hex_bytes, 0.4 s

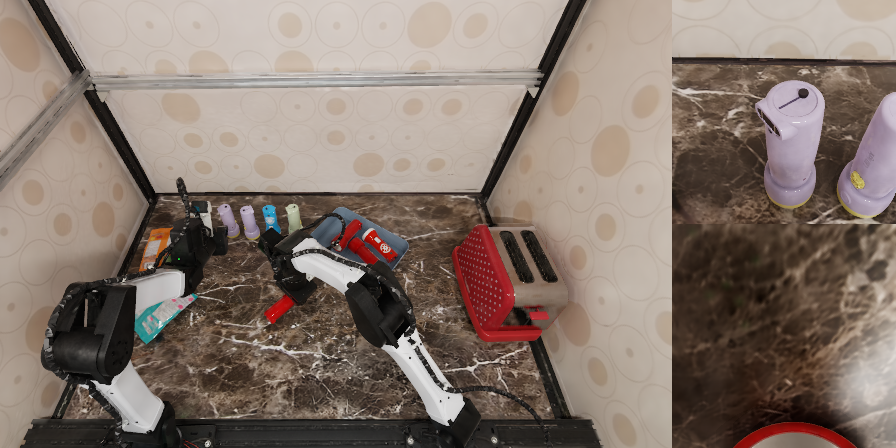R -107 868 468, -6 100 6, 72 9 -69, 44. L -331 756 612, 0 42 91, 100 -1 1, 50. Camera 885, 0 77 64, 100 0 0

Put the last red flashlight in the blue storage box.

8028876B88038017FCAB27F68067E38008008007B0
